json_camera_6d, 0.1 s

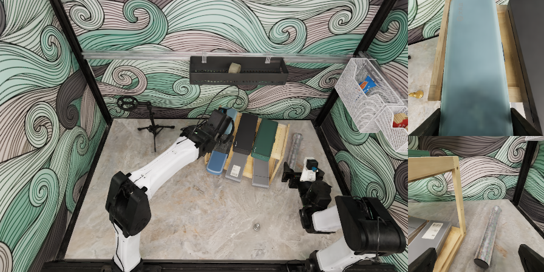R 380 119 902, 5 -69 72, 100 3 -4, 95. L 53 14 854, 22 -2 97, 94 28 -21, 75. Camera 899, 1 -64 -76
{"right": {"position": [0.380, 0.119, 0.902], "rotation": [-0.004, -0.724, -0.690, 0.999, 0.032, -0.039], "gripper": 0.095}, "left": {"position": [0.053, 0.014, 0.854], "rotation": [0.266, -0.961, -0.082, 0.938, 0.277, -0.210], "gripper": 0.075}}

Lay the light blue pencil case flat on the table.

{"right": {"position": [0.380, 0.119, 0.902], "rotation": [-0.004, -0.724, -0.690, 0.999, 0.032, -0.039], "gripper": 0.095}, "left": {"position": [0.055, -0.009, 0.830], "rotation": [0.258, -0.961, -0.098, 0.938, 0.273, -0.215], "gripper": 0.034}}
